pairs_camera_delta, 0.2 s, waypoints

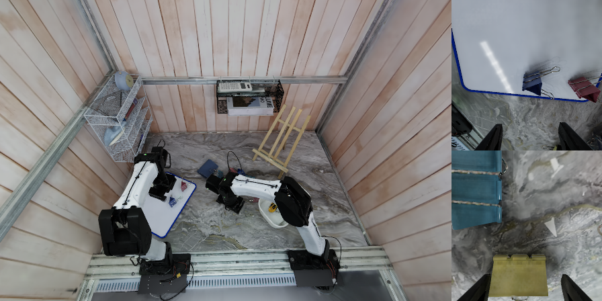R 27 267 895, 9 56 82, 86 38 -35, 74. L -261 192 813, -1 64 76, 32 -72 61, 55. Camera 884, 0 -63 -78

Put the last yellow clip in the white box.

R: position x=-2 y=-3 z=+5 rotation rx=+0.3 ry=-0.7 rz=+0.5 grip=+1 | L: position x=+1 y=-6 z=-7 rotation rx=+0.8 ry=+0.3 rz=+0.4 grip=+1
